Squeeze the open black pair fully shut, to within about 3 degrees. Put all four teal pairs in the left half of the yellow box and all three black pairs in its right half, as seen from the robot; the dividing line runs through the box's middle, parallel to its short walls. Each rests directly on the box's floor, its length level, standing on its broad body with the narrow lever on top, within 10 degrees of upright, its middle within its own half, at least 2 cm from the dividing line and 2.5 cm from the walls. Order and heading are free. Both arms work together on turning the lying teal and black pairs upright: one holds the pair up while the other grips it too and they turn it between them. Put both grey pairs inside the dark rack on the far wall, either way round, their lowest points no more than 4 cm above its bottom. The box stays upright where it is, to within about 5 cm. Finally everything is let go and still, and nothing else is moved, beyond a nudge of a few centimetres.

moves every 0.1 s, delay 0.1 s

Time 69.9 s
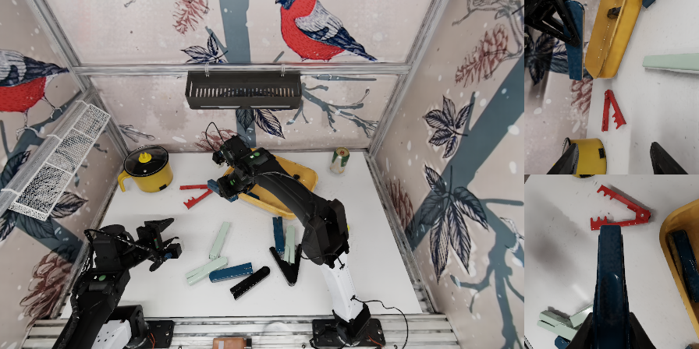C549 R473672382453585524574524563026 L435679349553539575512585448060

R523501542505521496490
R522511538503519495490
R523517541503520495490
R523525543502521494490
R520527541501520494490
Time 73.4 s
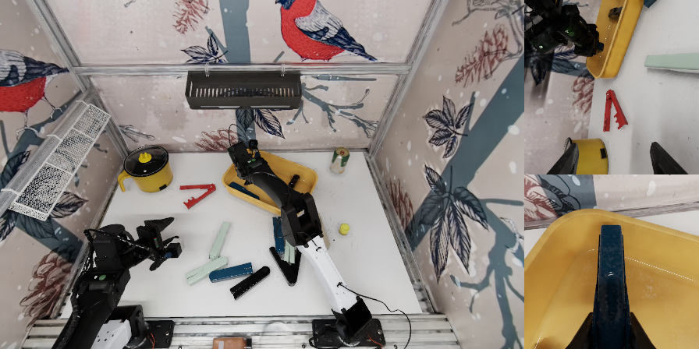C549 R495701430513571569599498484026 L435679350553538576512585449060

hold
R501498501
hold
hold
R500508500
R500518499
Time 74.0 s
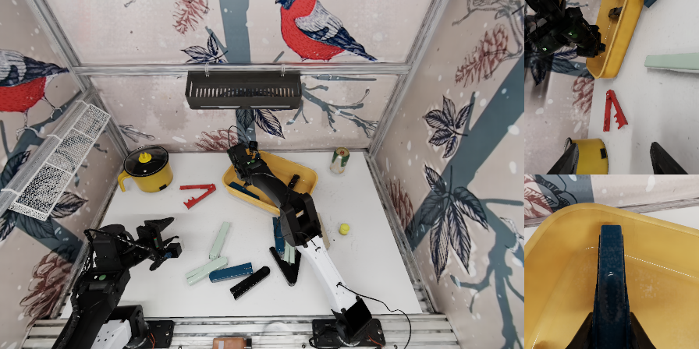C549 R495702430513571569598498483026 L435679350553538576512585449060

R500527498
R499527498
R497516500
R496511502503499502490
R497506501
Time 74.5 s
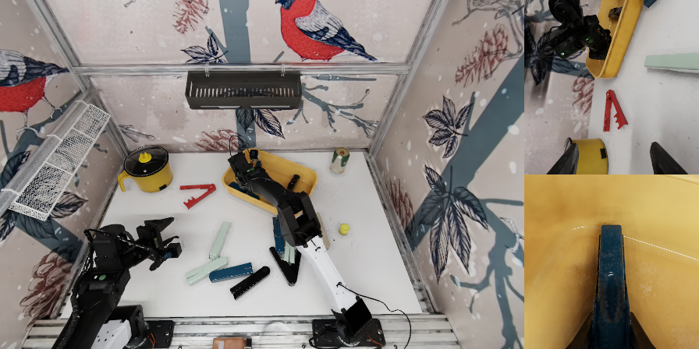C549 R496713429515571569598497482026 L435679350553538576512585449060

R498504498
R499505495
R500505494497498499490
R500506494497498499514
R500506493496498499510
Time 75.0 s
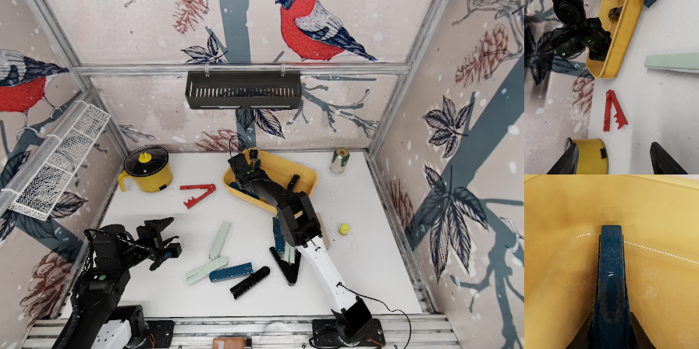C549 R495713430514569571598499482026 L435679350553538576512585449060

R500504494496498499507 L510503497496498501491
R499498496497498500500 L520505494491495502491
R499489496497498500500 L531507490485491503500
R499481496497498500500 L530509490481484504500
R499468496497498500500 L525513492478478505500
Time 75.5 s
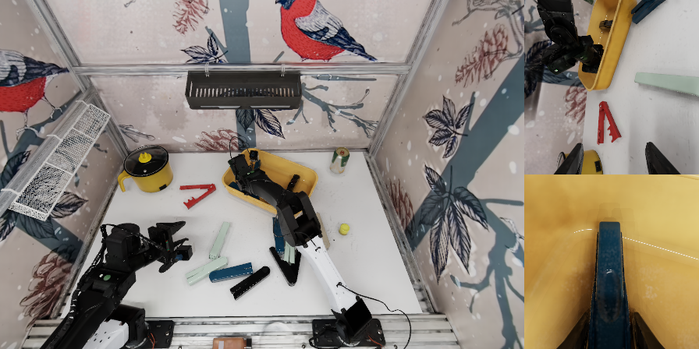C549 R495714430514570570598498482035 L446679346555545570507582443051

R498456498 L520517495476473506500
R497459500 L503516500482475506500
R502459492 L503513500484475505500
R507460482 L507511497484476505500
R507461482 L511505496488482503500
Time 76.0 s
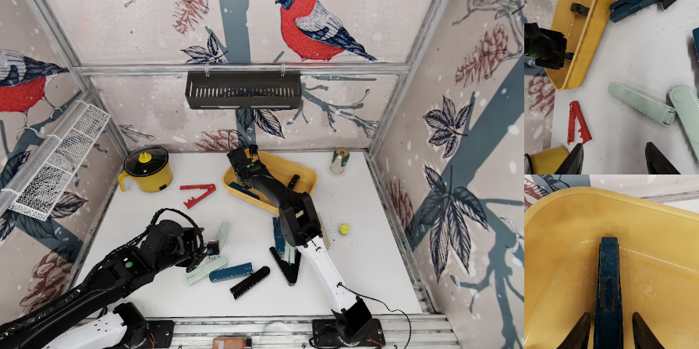C549 R496706428515572568598496483035 L459683342540566564512565425051

R505452486503495508500 L517506494486482504500
R504452489504492515500 L516510492483480505500
R502463493504493514500 L513506493487484504500
R497459498506491518500 L516508491486484504500
R496459500506489521500 L516510488484483505500
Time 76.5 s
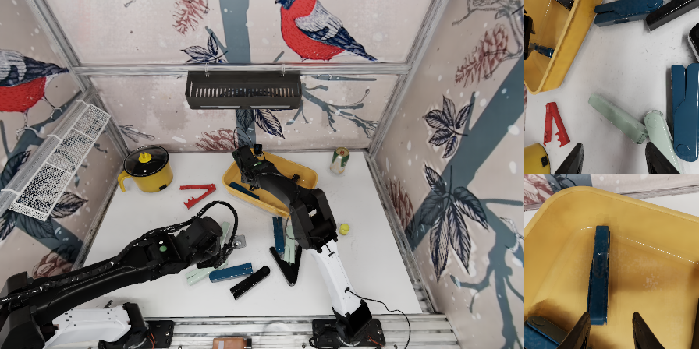C549 R498696419506575566599503488035 L471684339529579554520550416051

R497467499504490517500 L513509491487486505500
R493460499505489519500 L517510489486486505500
R488456498506487522500 L516511486483484507500
R490464496505489517500 L513509489486487506500
R489460496506488519525 L517512485484487506500
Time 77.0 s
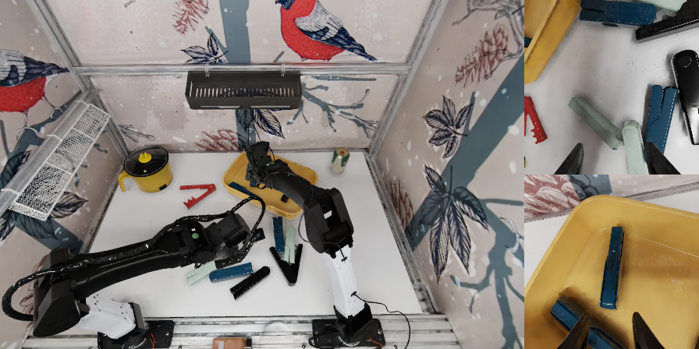C549 R498690415484574565597522498035 L483685337518589543531536412051

R488457495506486522525 L516514481481486507500
R491464496506489518513 L513511485485489506500
R489459495506488519500 L516514483483489507500
R486456494507487521500 L514516480481488508500
R489462495506489518500 L513513485485490507500
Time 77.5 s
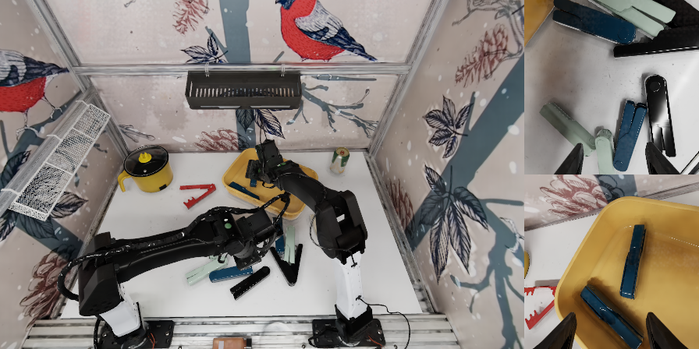C549 R496684412464569562591540508059 L494687334511595528541521411051

R490460495506490518500 L511517483484490508500
R491460496506490518500 L505517482484490509500
R492462494505491518500 L509516484485491508500
R493464496505492516500 L505515485488492508500
R494464497505493515500 L498517486489494508500
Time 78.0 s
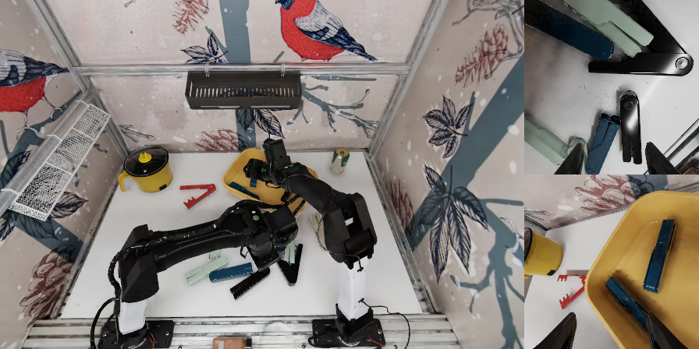C549 R493679408446561558582555518059 L503691331506599512550507414051

R494465497506493514500 L494517489491495507500
R496467497505494512500 L492517492493495507500
R497468498505494511500 L493517494494496506500
R497468498506495511500 L494516495494496506500
R498468498506495511500 L494516496494496506500
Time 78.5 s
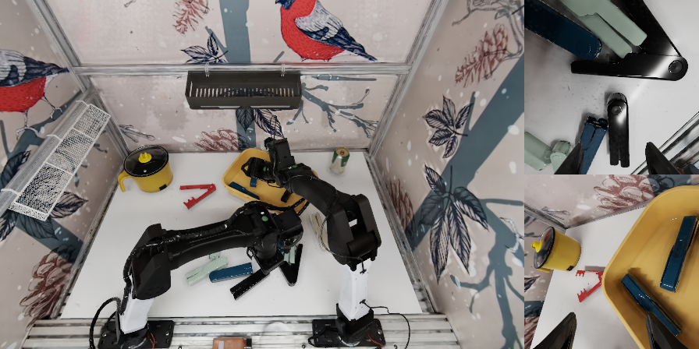C549 R491675406436555554574563522059 L505695329504600505554502416051

R499469498506495511500 L495515497495496505500
R499469500506496509500 L493514497496497506500
R500472501506497508500 L492511498497497505500
R500474501505498506500 L491509499497498505500
R501475501505499505500 L491507499498498505500
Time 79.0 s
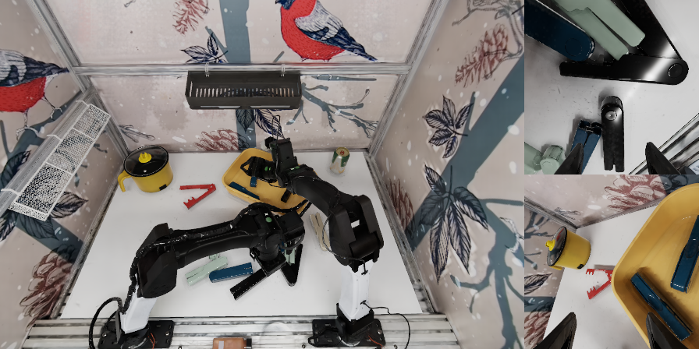C549 R490673405431551552569568525059 L507698328503600501555499417051

R502476502505499505500 L491507499498498505500
R502476502505499505500 L491507500498498505500
R502478502505499504500 L491507500498498505500
R501485502504499503500 L491507500498498505500
R499493501 L493504499499499504500
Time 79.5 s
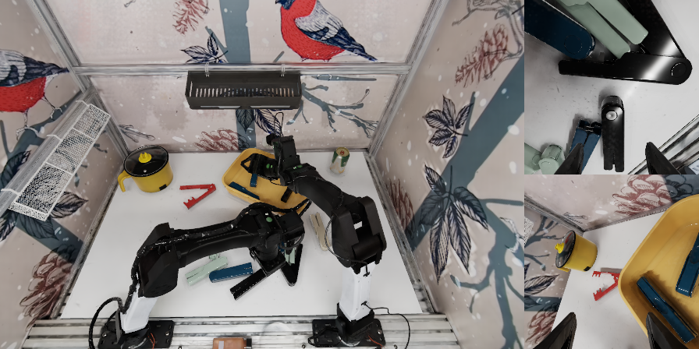C549 R491668405429547553566570527059 L506699328501600500556499417051

R499498501 L496502499
L498500499
hold
hold
hold
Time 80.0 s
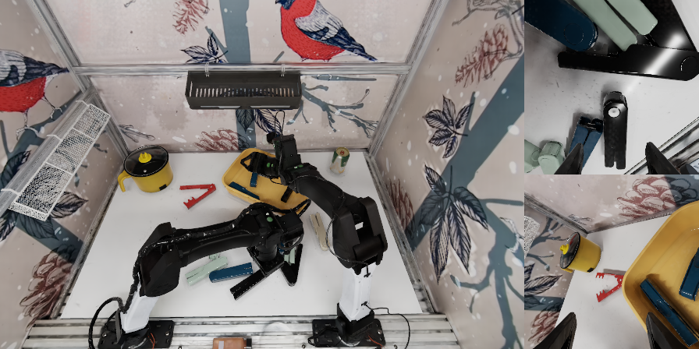C549 R490666405428545553565570529059 L504700327499600499557500418051

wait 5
L501510499500500500506
L501519497499501501506
L501529496498500503500
L500537496497500504500
R500502501 L500537496497500504500
R500503500 L500534496498500502500
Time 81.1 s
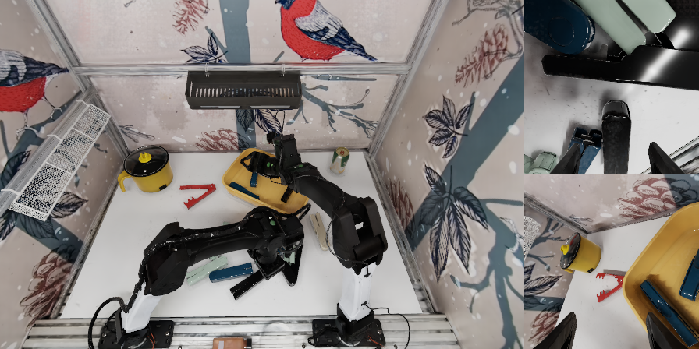C549 R490666406428545553565570529059 L504707327495600497557500418057

R500503500 L501527496498500501500
R500503500 L502522496
R500503500 L502514496
R500503500 L501510496
R500503500 L500506495499500500487
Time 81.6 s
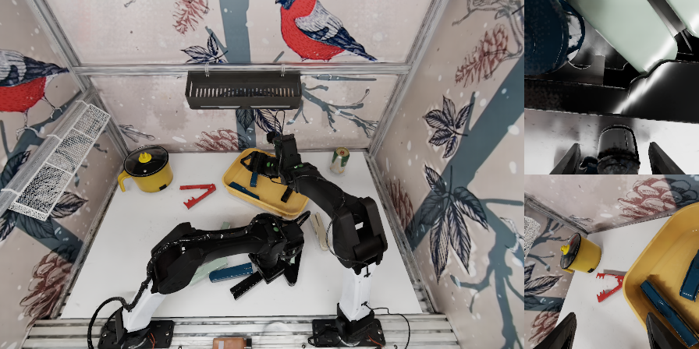C549 R490666406428544553565570529059 L504715327494600496557501418057

R500502500 L499506495499500501487
R500502500 L499506495499500501485
R500502500 L498506495498501501491
R500503500 L498505496499501501487
R500502500 L498504497499500501492
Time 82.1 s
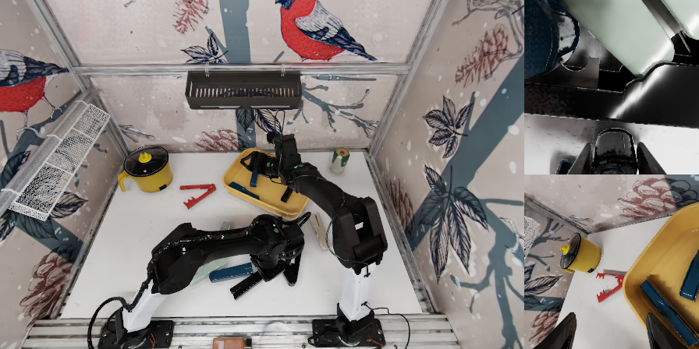C549 R490666406428544553565570529059 L505716327494600496557501418034

R500502500 L500502498499500500477
R500502500 L500502499499500500478
R500502500 L499493499499500500479
R500502500 L499484499
L500471499
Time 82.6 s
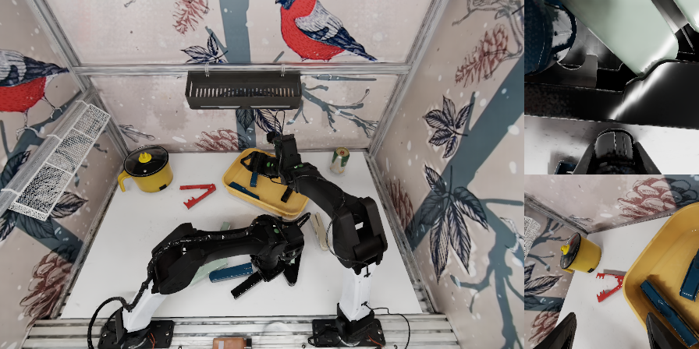C549 R490666406428545553565570529059 L504716326493600496557500418030

L500458499
L501456501502508499490
L498460500504516499490
L493464499505522499490
L493462501506526498490
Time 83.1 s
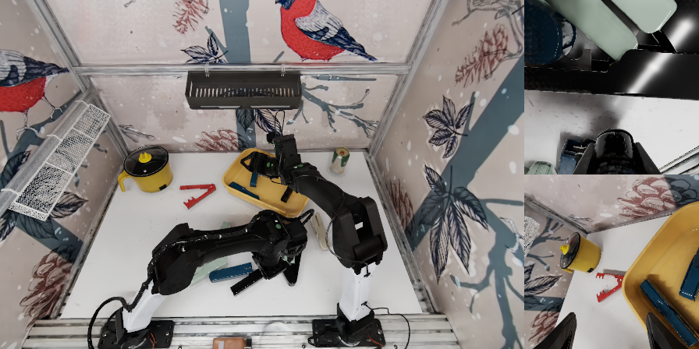C549 R490666406428545553565570529059 L505709326492600495551500414030

R501502490497496500500 L493458504508527496490
R501503480494492501500 L491458505508528496490
R503504465491486503500 L489461505508528497490
R505503454488482504500 L487464504508529497490
R504499459491485504500 L490471504507521498490
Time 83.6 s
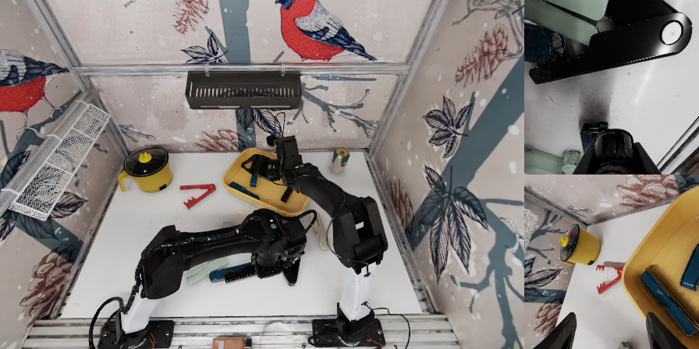C549 R491670402425548545563572528059 L503701325494600502523504403030

R505491455492483505500 L490472504507521497490
R506488450491480506500 L492471505507523496490
R505489457493483506500 L492473505506518496490
R507491453491482506500 L493470506507520495490
R507494448489480506500 L493470506508522494490
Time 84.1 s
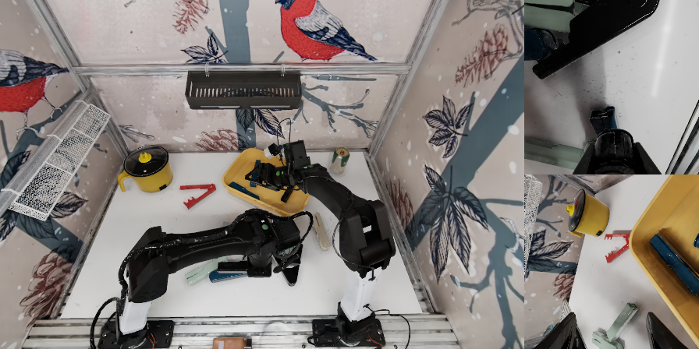C549 R494671390417549525555579528059 L499697325494600507498507400030

R505493455491483505500 L494474506507518495490
R506493451490482506500 L493472507508519495490
R507491447489481507500 L492471509508521495490
R506490454492484507500 L492475508507517495490
R506490451491483507500 L492472507507519495490
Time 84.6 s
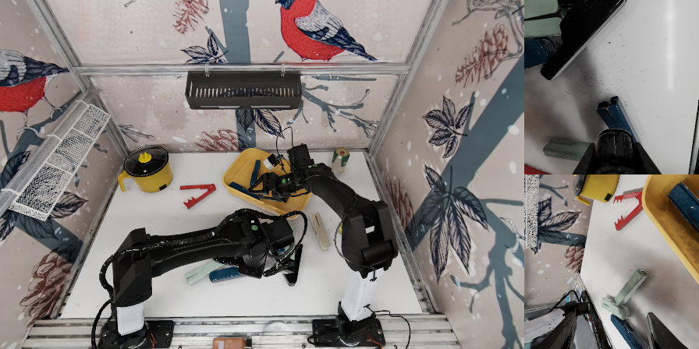C549 R496673377412548503547584526059 L496693325498599512475511404030

R505490447489481508500 L492472507508521495490
R503489455491484507500 L493475507507517495490
R499490454489483508500 L493474508507518494490
R496494452488482508500 L492473508508520494490
R496497458488484507500 L493475508507517495490
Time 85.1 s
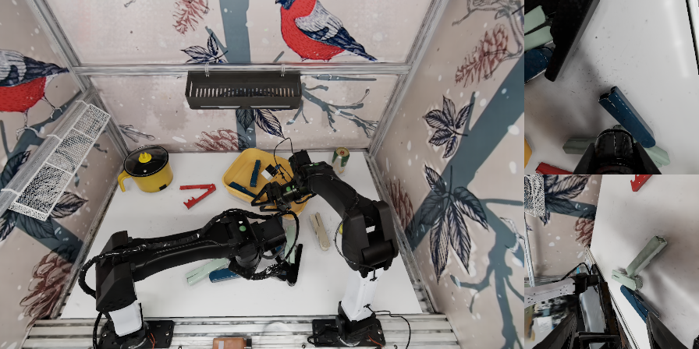C549 R498672363412543483538589526059 L493689324502599515455514412030

R491499458487484506500 L493474508507517495490
R486496460487485507500 L495475508507516494490
R484495462488486507500 L493476508507516495490
R488493469489489506500 L495477507506512495490
R489492476491492505500 L497477507506511495490
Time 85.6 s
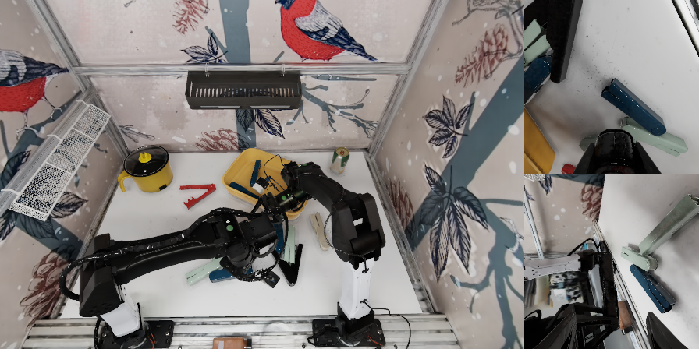C549 R495676352415537462531592522059 L490686325507598517438518423030

R489491481492495505500 L497479507505510495490
R488492482493496505500 L496480507505509495490
R488493483492497504500 L496480507505508494490
R489495485492497504500 L497480506505507494490
R490496486492498503500 L498480505505507494490
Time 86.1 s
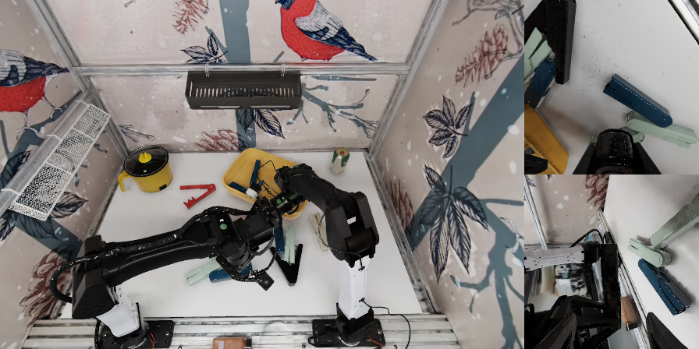C549 R491676348417534456527594522059 L488684325509598518430519431030

R490497487492498503500 L498480505504507494490
R491496488492498503500 L498481505504506495490
R494496489492499502500 L499482505503504495490
R496496490492499502500 L500483505503502495490
R497494491493500502500 L500483505503501494490
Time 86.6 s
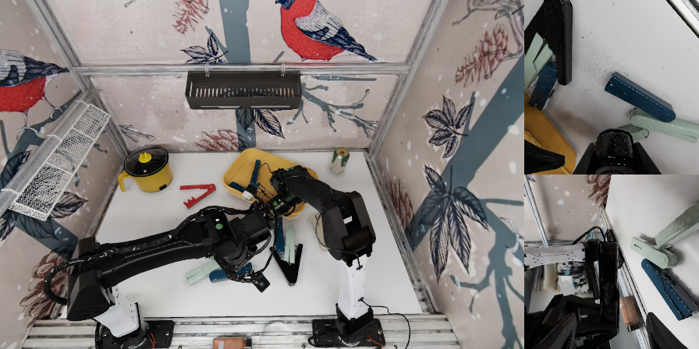C549 R489677346418533453526594521059 L488683326511598519425521437030

R497494491493500502500 L500483505503500494490
R497494491493500502500 L500483504503500494490
R498495491494500501500 L500485504502500495490
R499497493494500500500 L501490502501500496490
R500498495496500499500 L502496502
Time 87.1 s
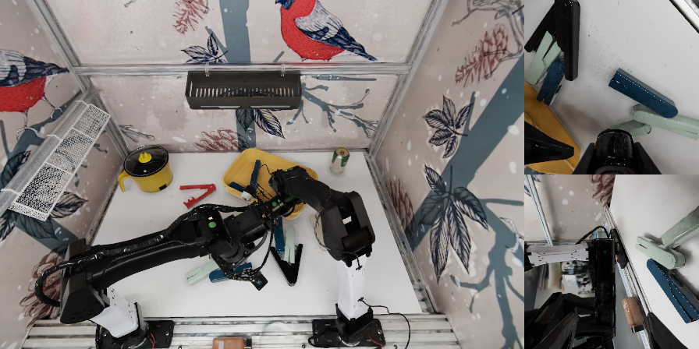C549 R488676345417529452524595518059 L487680326514597521426525437030

R501498498 L503498501
L503498500
L502498500
L502498501
L502498501
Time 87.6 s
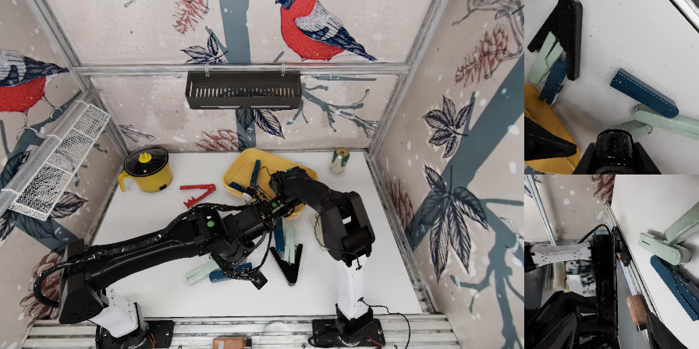C549 R488675344417528451524596515059 L487679326515597521426525437030

hold
hold
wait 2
R488502493
R476503485
R470503480
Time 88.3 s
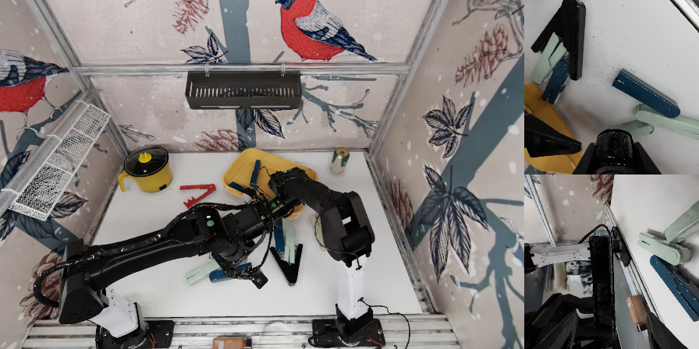C549 R487677343418529451526596513059 L488678327516596521426526437030

R468497484504501503500
R476493497505503504500
R485493506505503504500
R491493509504503503500
R495493506504502503500
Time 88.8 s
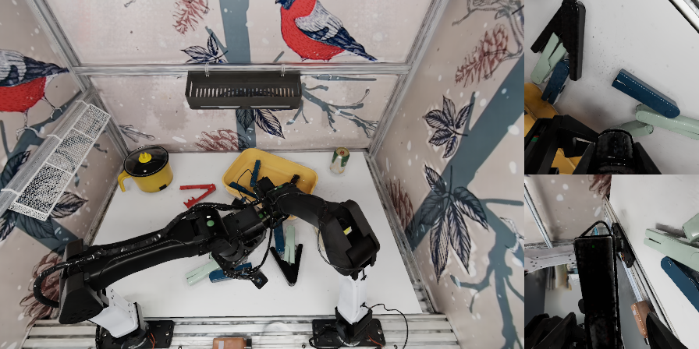C549 R479678336419529450527596512059 L488678327516596521426526437030

R497494504504501503483
R498495502504500503483
R498494501504500503479
R499494501504500502487
R499495500503500502485
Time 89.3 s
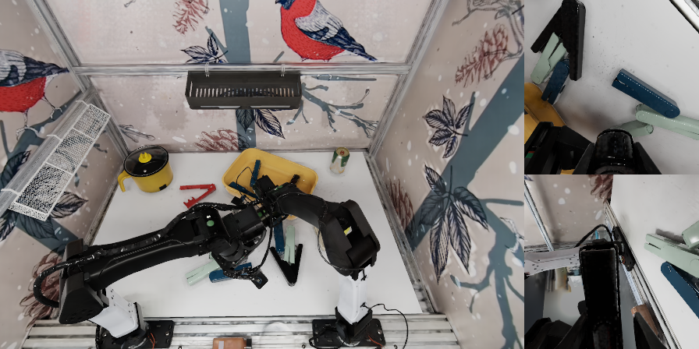C549 R478678337418528451526596513034 L488678327516596521426526437030

R500499500502500501492
R500500500501500500481
R500500500500500500482
R500500500502500498482 L500501499502501498490
R500500500504500495490 L501501498504501496490
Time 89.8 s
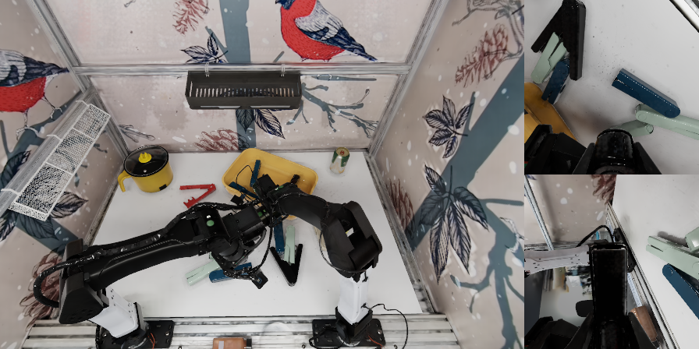C549 R478677337417529452525596515026 L488678327516596521427526437030

R500501500509500490490 L501501498509501491490
R500500500513499485490 L502500499513500486490
R500498501516499482490 L502497500516500482490
R502497501517499480490 L503496500517500481490
R504499501517500480490 L505497501517500480490
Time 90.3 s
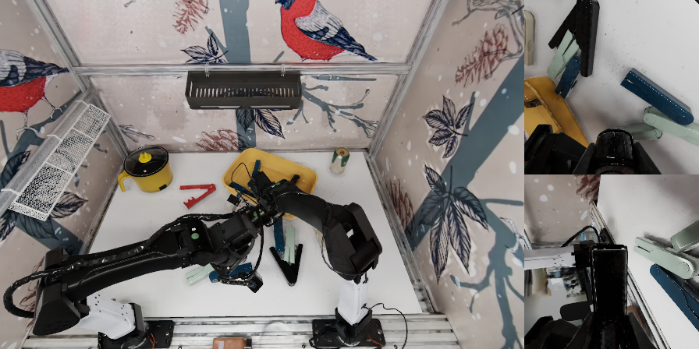C549 R476678337423545455536589526026 L487679327529590532432543441030

R506500502517500479490 L506498501517500481490
R506499502517500479490 L507498501516501481490
R506499503517500479490 L506497501517500481490
R507499502517501478490 L506497501517501480490
R507499502517501478490 L506497500517501480490
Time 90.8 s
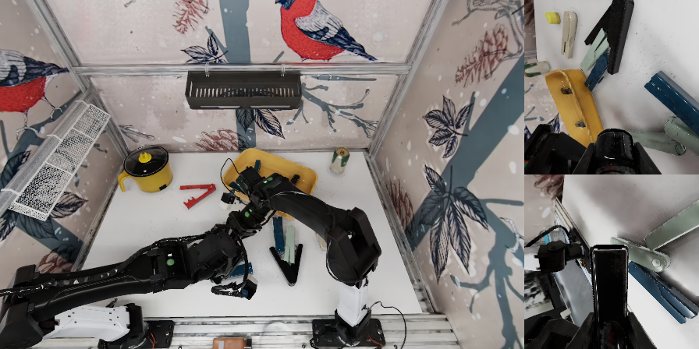C549 R476678337437570466555571544026 L487679327548572550446569452030

R508498502517501478490 L506497500517501481490
R507498502517501478490 L506496500517501481490
R507499502517501478490 L505497500517501481490
R506500502516500478490 L504498500517501481490
R504501502514500480490 L502500500515501483490
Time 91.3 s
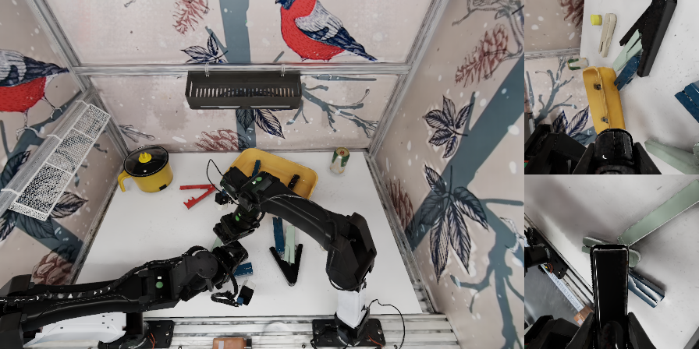C549 R478677338457589484570544556026 L489677328564545563467589470030

R503502501512500482490 L501501499513500485490
R503502500508500487490 L501502498508501491523
R503502499504500492490 L501503497505501495523
R501503500501500495490 L500503497502501498519
R503504505501501496490 L500498497502501497500
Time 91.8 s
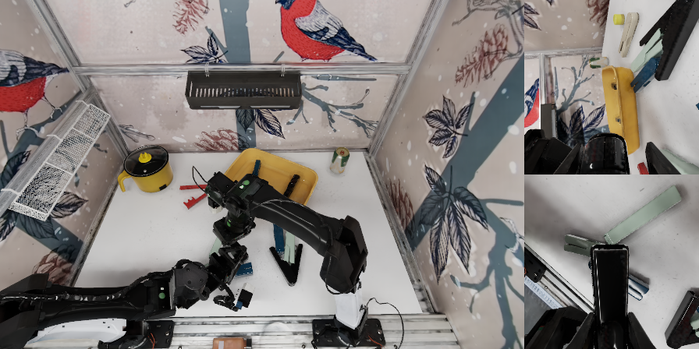C549 R478676336471595494574526562026 L489678328568529567478596481052

R503504506501502496490 L497496494501501497500
R502504507501502496490 L494496492501501497500
R508505513501503497490 L488494486
R515508519501504497490 L482493483
R524503526500508497490 L478491483497497496500
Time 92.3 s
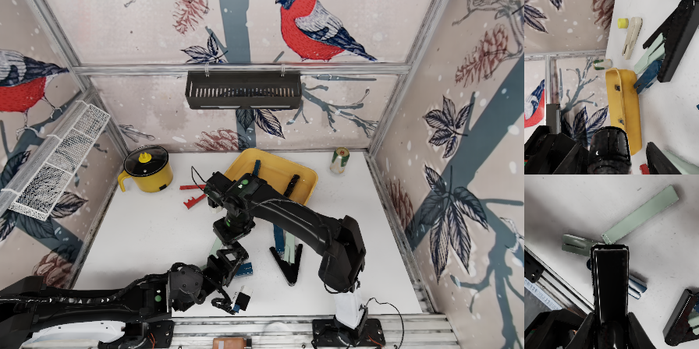C549 R479676338473596495575525561026 L488675324571524566482597484053

R532499532500511496490 L476491486493493494500
R526498523500508496490 L481498492492493497500
R525495522501509496490 L484499498491491496500
R526493524501510496490 L486493502489490493500
R529493528501513496490 L488483502489490489500
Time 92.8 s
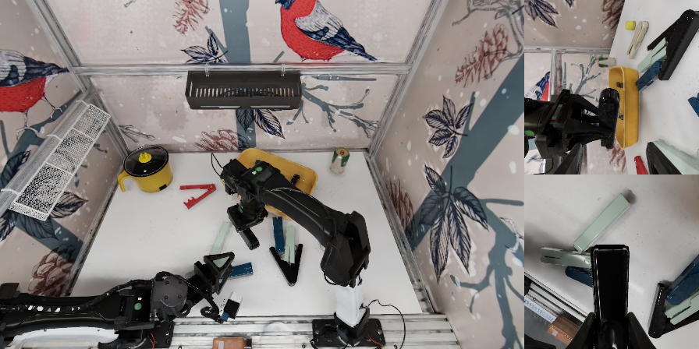C549 R488675347476597499583521551026 L482671320570524568488597478053

R534494533501515496490 L488475503488490485507
R536498534500516495490 L488475504488489485507
R534500532499515494490 L488479505488490486500
R533502531499515494490 L487480506488490486500
R534504531499515494490 L486480508488489486500
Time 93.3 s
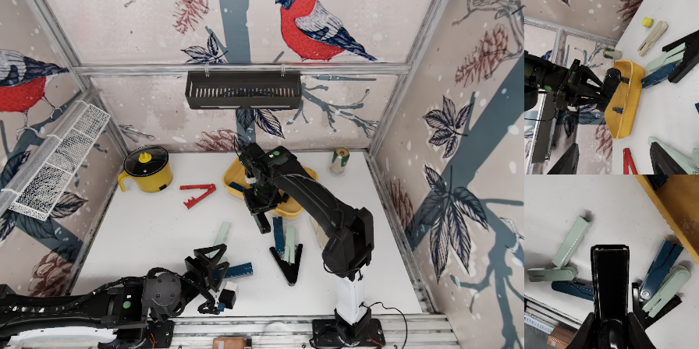C549 R500672360479598505592518535026 L479663321566522572507594465059

R534504530499515495490 L485480508488489486500
R534506532500516495490 L484480510488489486500
R534507533500516495490 L483481512487489485500
R533508531500516495490 L483482512488489486500
R533510532500516495490 L483483512488490485500
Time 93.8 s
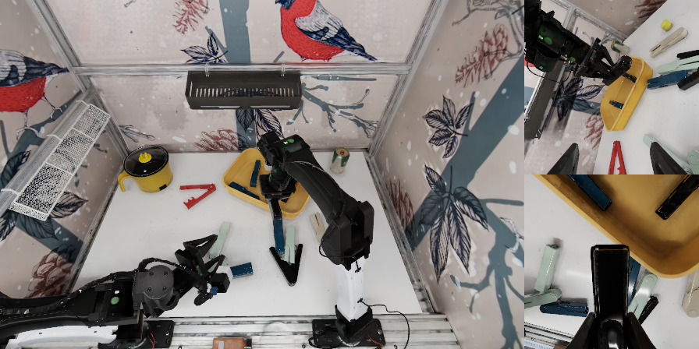C549 R513673375486599509598513513026 L474654325560521577528584454059

R533511532500516494490 L483484512488490485500
R533512532500515495490 L483486512488491485500
R533515532500516495490 L483487511488492485500
R533517531499516495490 L483489512488493485500
R532518530499516495490 L483491512488493485500
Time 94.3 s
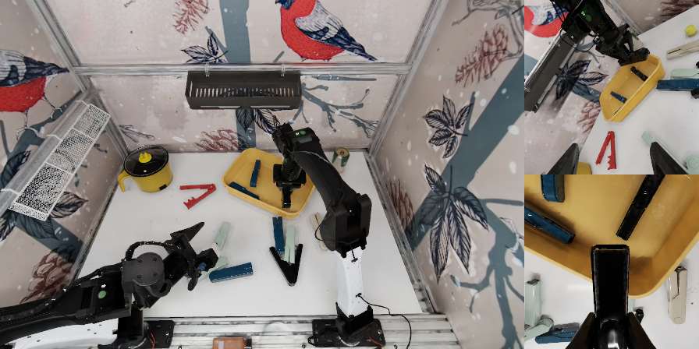C549 R524677386492599512600509495026 L468649330554521581547573450059

R531522530500516494490 L484493511487493485500
R530525528500517494490 L484493509487494484500
R529525528500516494490 L484493509488494484500
R525527529501516495490 L489495504492497488500
R522527526502515496490 L495497500495500492500
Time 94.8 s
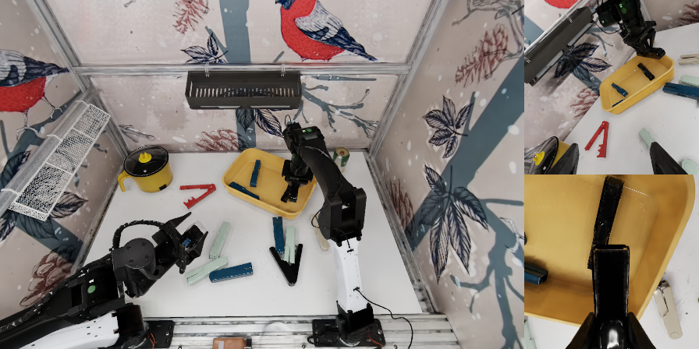C549 R534685397500599511597503476026 L461647336548524585564557448059

R518526521502513496490 L500497497497502495500
R515522518502511496490 L499497497498501497500
R511517513501508497490 L499497498
R508517510500506497490 L499496498
R506515509501505498490 L499495499
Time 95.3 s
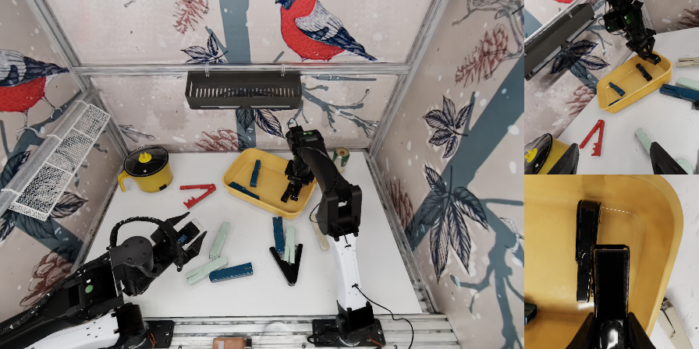C549 R538693403504599511593500464026 L460647336549525584565553446059

R505513509502504498490 L499496499
R505513508501504498490 L499498499
R506516505500503497490
R506519504499503497490
R505520504499503497490
